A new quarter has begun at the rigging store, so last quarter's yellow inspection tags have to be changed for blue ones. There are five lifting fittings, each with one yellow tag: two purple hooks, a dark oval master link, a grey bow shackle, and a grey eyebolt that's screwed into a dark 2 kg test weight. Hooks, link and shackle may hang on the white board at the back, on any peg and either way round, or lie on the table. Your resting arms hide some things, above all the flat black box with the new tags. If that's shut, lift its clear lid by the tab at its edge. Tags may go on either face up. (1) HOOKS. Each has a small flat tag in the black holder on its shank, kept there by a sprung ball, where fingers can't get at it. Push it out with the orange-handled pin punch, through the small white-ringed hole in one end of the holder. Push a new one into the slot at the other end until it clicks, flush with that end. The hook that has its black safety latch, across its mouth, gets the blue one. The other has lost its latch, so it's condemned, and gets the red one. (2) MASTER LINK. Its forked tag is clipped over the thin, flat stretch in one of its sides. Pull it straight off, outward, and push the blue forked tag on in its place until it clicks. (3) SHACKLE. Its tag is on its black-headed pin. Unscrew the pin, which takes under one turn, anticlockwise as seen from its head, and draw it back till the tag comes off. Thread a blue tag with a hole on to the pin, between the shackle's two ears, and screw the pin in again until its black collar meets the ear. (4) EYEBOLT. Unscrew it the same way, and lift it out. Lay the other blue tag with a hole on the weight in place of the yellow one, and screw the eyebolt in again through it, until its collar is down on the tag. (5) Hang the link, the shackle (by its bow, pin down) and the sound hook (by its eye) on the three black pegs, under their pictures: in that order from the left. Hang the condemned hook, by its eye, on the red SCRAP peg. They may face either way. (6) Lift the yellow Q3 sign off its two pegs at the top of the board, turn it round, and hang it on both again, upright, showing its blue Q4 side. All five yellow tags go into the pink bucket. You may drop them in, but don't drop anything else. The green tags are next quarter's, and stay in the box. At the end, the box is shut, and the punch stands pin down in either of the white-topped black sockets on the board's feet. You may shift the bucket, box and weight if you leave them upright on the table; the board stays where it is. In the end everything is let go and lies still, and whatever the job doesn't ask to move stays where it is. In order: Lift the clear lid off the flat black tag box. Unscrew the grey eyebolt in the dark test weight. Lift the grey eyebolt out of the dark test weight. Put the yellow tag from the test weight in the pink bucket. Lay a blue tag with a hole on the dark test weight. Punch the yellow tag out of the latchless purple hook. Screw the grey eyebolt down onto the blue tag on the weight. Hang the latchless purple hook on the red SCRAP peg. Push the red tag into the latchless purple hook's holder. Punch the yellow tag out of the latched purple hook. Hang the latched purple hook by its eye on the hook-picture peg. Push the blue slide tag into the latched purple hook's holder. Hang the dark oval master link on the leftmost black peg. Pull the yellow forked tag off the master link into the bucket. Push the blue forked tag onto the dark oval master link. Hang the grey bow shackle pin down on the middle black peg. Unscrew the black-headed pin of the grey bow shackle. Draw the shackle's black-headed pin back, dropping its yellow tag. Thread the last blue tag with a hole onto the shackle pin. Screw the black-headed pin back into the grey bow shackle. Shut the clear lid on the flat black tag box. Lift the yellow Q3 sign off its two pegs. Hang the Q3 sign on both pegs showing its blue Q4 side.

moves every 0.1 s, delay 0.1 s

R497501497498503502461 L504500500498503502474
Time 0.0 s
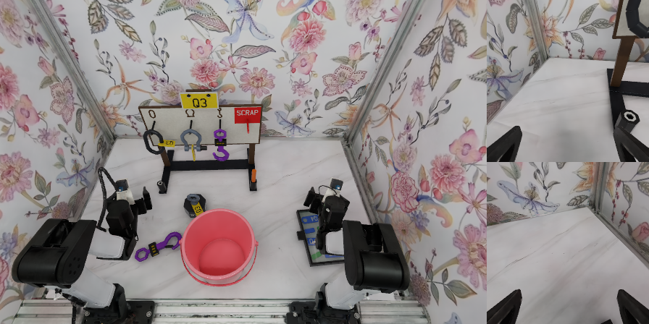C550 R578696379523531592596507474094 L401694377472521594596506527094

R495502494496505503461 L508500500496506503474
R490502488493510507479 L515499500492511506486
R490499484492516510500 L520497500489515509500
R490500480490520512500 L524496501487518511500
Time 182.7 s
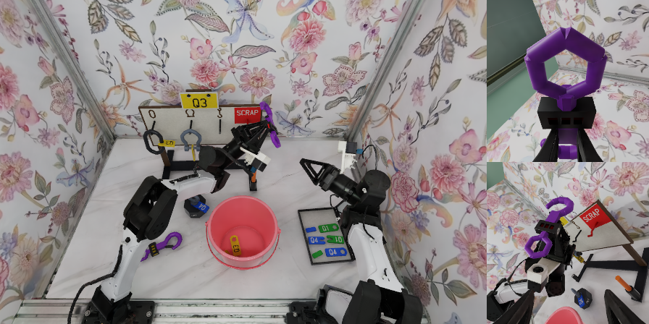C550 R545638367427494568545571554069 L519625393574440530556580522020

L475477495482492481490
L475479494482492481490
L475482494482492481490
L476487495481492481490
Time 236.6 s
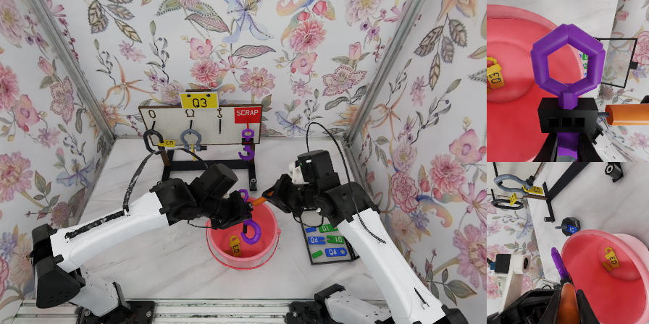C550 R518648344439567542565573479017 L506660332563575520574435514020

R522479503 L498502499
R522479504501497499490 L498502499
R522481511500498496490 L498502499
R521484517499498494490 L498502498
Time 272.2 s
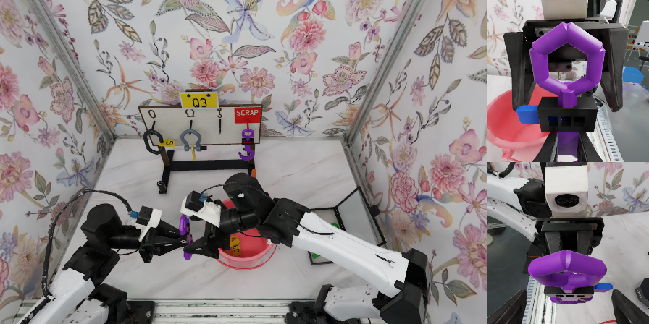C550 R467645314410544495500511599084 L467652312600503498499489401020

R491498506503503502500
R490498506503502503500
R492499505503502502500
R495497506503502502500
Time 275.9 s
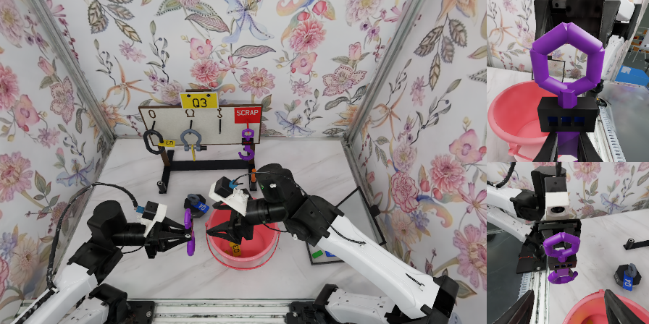C550 R484640322410542509514511598069 L469654318600506505506484401020

R539511513494509497500 L509487547500480502490
R539511511494508498500 L508488548501479502490
R538512511494507498500 L507487548501479502490
R538513511494507498500 L506485549501479502490
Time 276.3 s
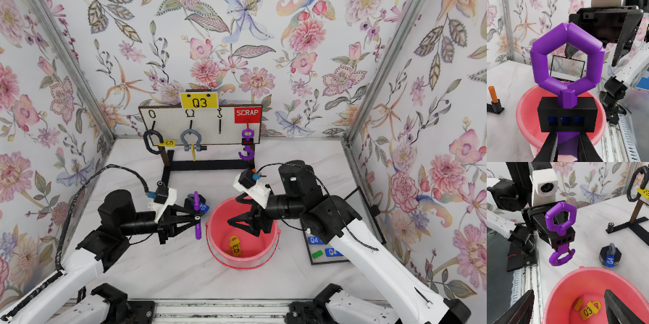C550 R498642330413544520529515594069 L473655331597513521523480405020

R537513510493507498500 L506483548502479501490
R536512509493507498500 L505484547503479501490
R529510505494505499500 L505487550502477501490
R524509502495503500500 L504487553502476501490
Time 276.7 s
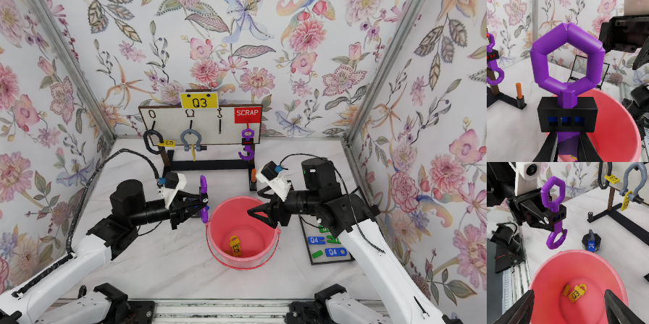C550 R510645338417547530543519588069 L475655344591518537540480411020

R516506498496500500500 L503485547503479501490
R508505495497498500500 L502484548504478501490
R501503493497496501500 L502484549504476501490
R498501493498496501500 L502484543504479500490
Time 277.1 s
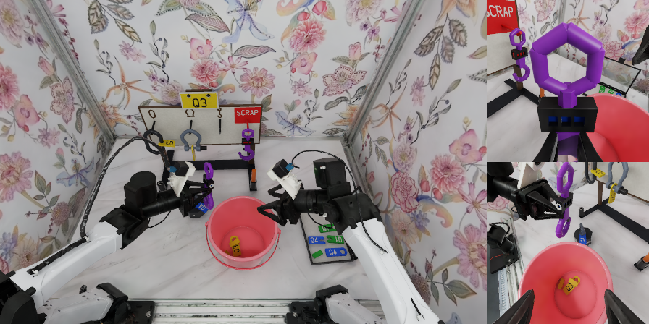C550 R515647339418548531545520587069 L478657357581523553557482420020

R499501494498497501500 L501487545504477500490
R499501495498497501500 L499488548505475500490
R499501495498497501500 L500485540505479499490
R499501496 L499486542506477499490
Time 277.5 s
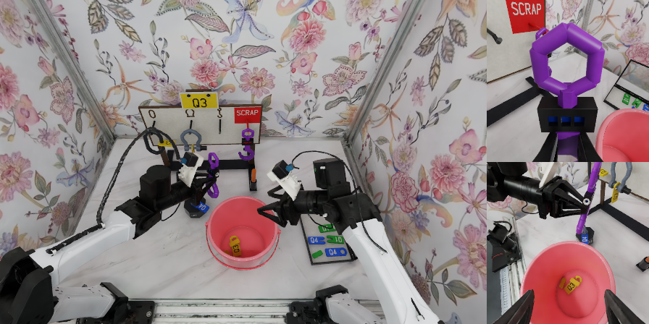C550 R514647338418548530544521588069 L480660368569528566572484432020

R499500498 L498485545506475499490
L500487549507472500490
L500490549507470501490
L497493545507469501490
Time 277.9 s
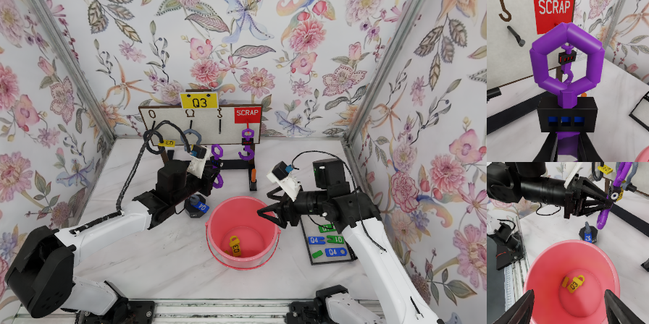C550 R514647337417548527542523588069 L482663379553531579585490448020

L496492542508468500490
L493488531508475499490
L492488526509475499490
L492488523509476498490
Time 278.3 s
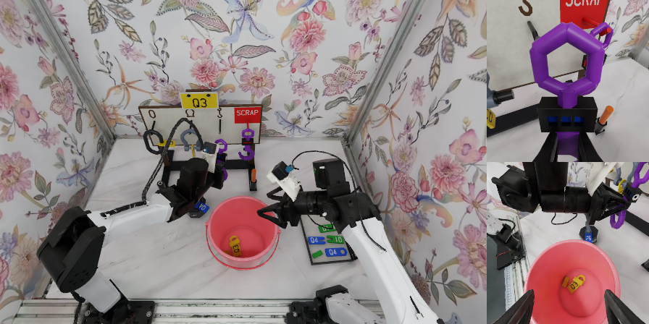C550 R514647337417548527542523588069 L482667388532531589594496467020

L496487522509478498490
L496490519508479498490
L494491515507480498490
L495490514507481498490
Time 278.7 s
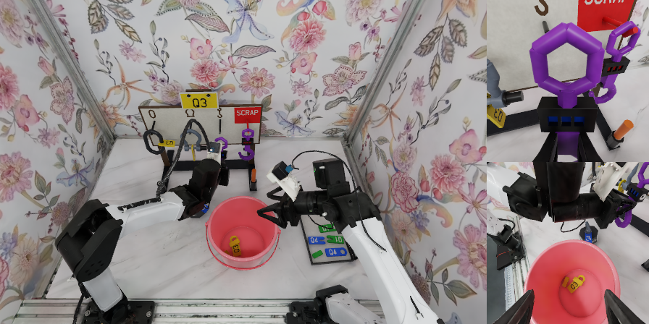C550 R514647337417548527542522588069 L483669393516528594598500483020

L495490512507483498490
L496490510507485498490
L495492508507486498490
L496493508507485498490
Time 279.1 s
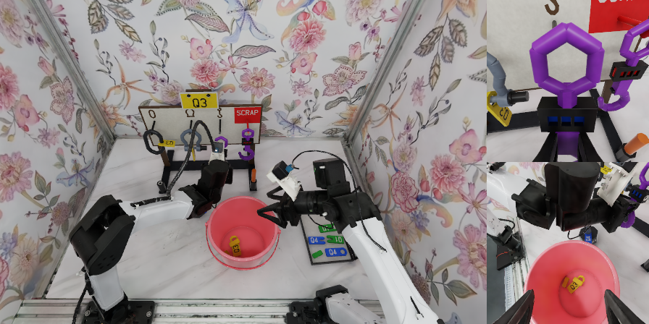C550 R514647337417548528542522588069 L483671395506526596600503493020

L497492507506487498490
L497490506505489497490
L496488504505492497490
L496488503504493497490
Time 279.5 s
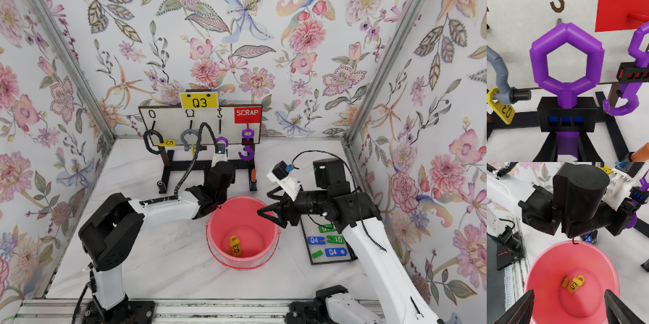C550 R514647337417548528542522588069 L483671396499524597600504500020

L497490503504495497490
L498490503504495497490
L499492503503496498490
L500495502502498498490
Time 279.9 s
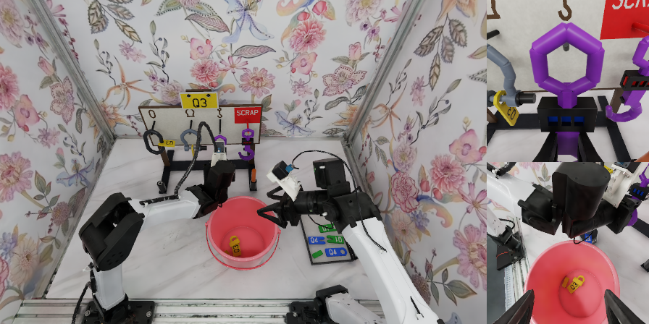C550 R514647337417548528542522588069 L482669397496521598600502504020

hold
hold
hold
L500502500
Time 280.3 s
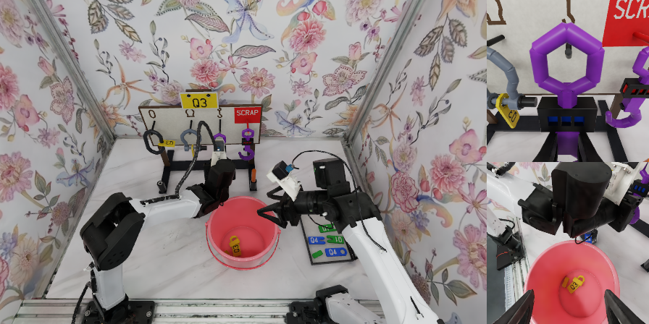C550 R514647337417548528542522588069 L482668397495520598600500505020

L500502500
L500502500
L500502500
L500502499
L500502500
L500502499
L500502500
L500502499
L500502499
L500502499
L500502500
L500502500
L500502499
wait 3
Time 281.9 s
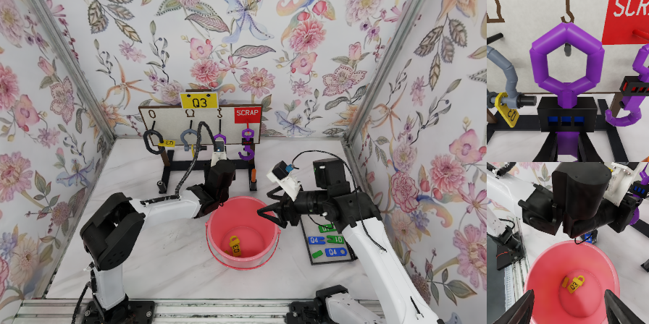C550 R514647337417548528542522588069 L482669397495520598600501505020

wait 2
L498500505
L497500510501499501490
L498501516
L498502523502499501490
L497497527
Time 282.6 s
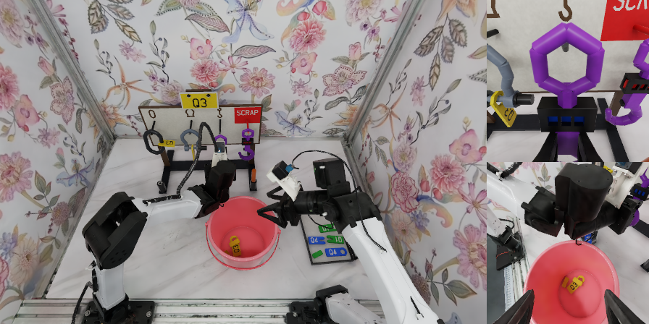C550 R514647337417548528542522588069 L483672399495521598600502504020

L497491528503499499490
L499488526504500499490
L500489523503500499490
L500496518
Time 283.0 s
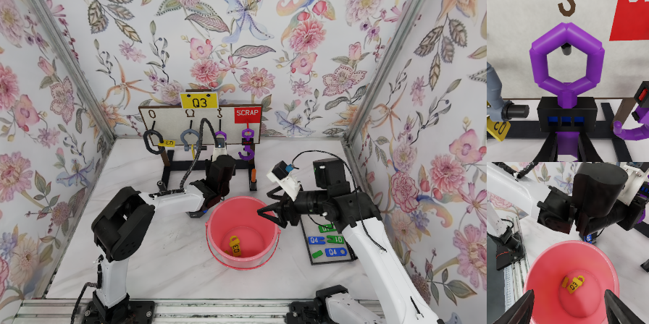C550 R514647337417548528542522588069 L482672406495519598600501505020

L498503513
L499504508
L500503506
L500502505
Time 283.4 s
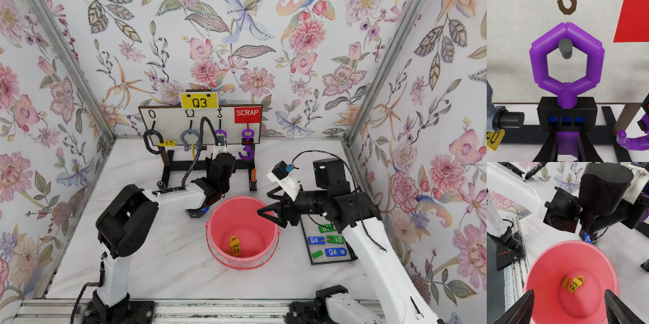C550 R514647337417548528542522588069 L482673408495519598600500505020

L499502505
L499502504
L499502504
L499502504500500502517
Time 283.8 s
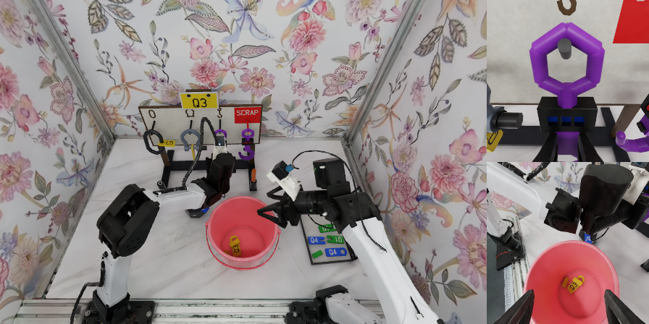C550 R514647337417548528542522588069 L482673408495518598600500505020

L499502504500500502517
L499502504500500501515
L498501503
L498501502
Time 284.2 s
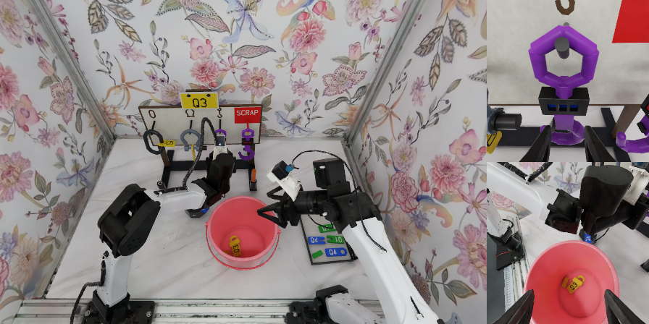C550 R514647337417548528542522588069 L482673409495518598600500505035

hold
L502499490
L503498482
L504498476
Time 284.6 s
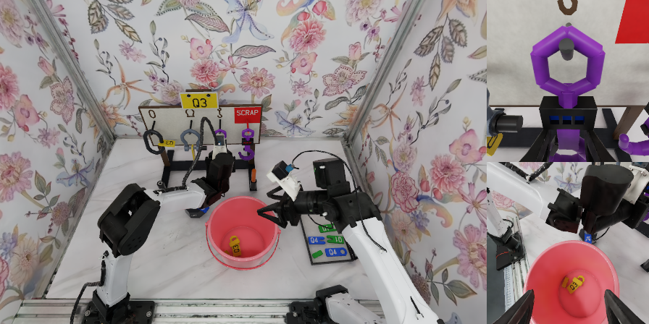C550 R514647337417548528542522588069 L482674409495518598600501505035

L501497477
L501489476
L498483479
L496483479502499498500
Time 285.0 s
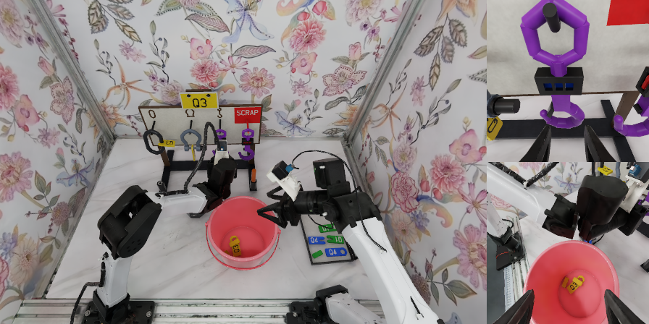C550 R514647337417548528542522588069 L483676405495520598600503504035

L496485480
L497488481
L497489481
L497489481
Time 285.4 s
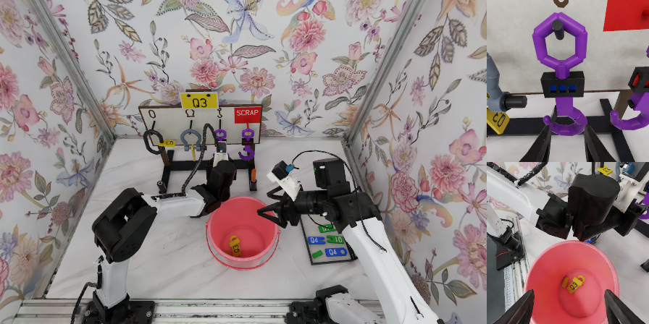C550 R514647337417548528542522588069 L483675401496519598600504504035

L497489483501498498500
L497488487501498497500
L496489489501498497500
L496490490501498497500
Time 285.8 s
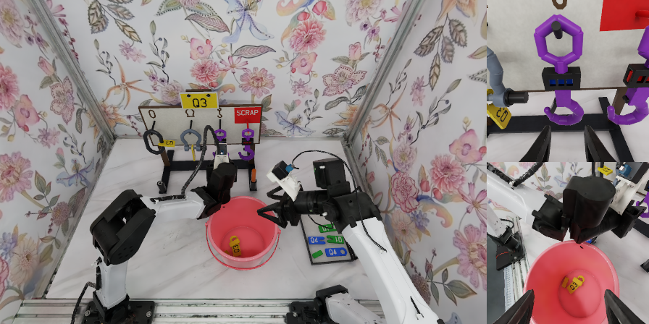C550 R514647337417548528542522588069 L483674400496519598600504504035

L496490490501498498500
L496490490
L497492491
L497496494
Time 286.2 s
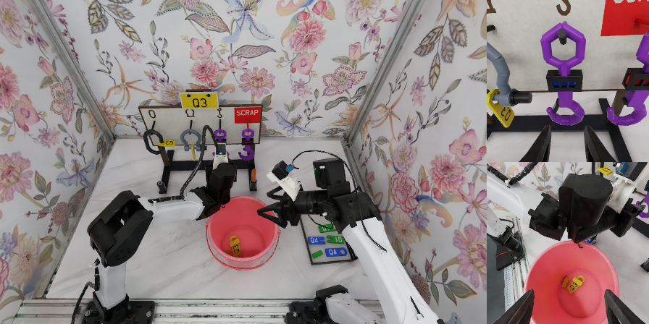C550 R514647337417548528542522588069 L483671398495518598600501505035

L498502498
L499506500
L500505500
L500504500
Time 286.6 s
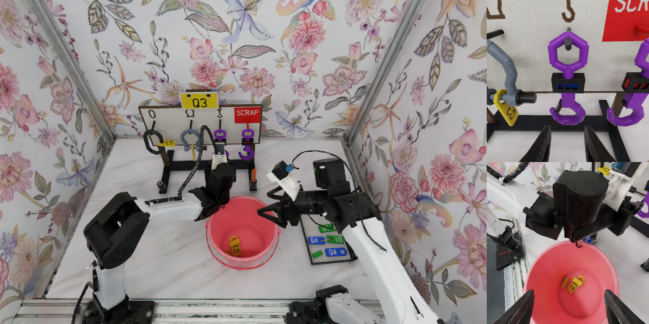C550 R514647337417548528542522588069 L482671397494518598600501506035

L500503500
L501502501
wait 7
L489500502500501500507
L477498504501500500507
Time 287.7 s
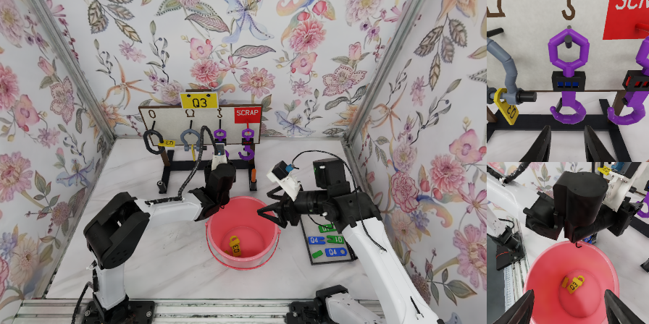C550 R514647337417548528542522588069 L482671397494518598600501506038

L465497504502501500500
L454487506504501500500
L452477506506501498500
L470473503507503497500
